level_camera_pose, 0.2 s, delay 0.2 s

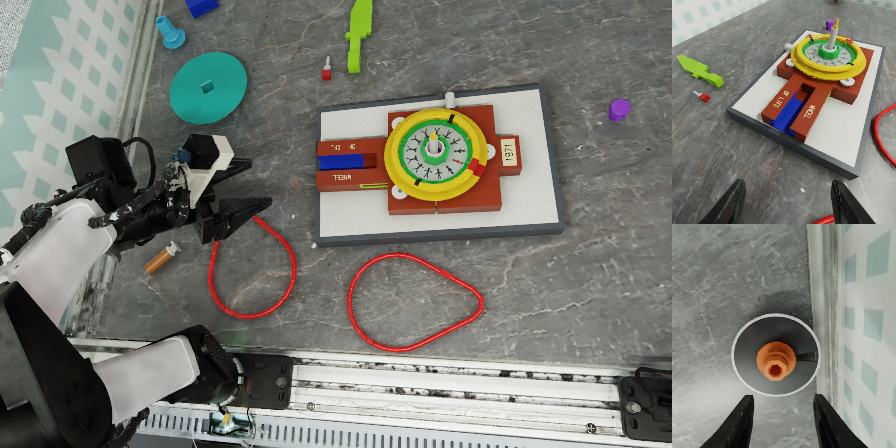R 558 612 430, 5 98 19, 98 -2 -18, 44. L -238 603 272, 78 47 42, 47 2 -88, 58. Camera 712, -19 93 32, 98 20 0
R639653357505598519598498482044 L440651318578547542547502412058

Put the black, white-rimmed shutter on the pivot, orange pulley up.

R639662359504598518598500479044 L440651318578547542547502411059
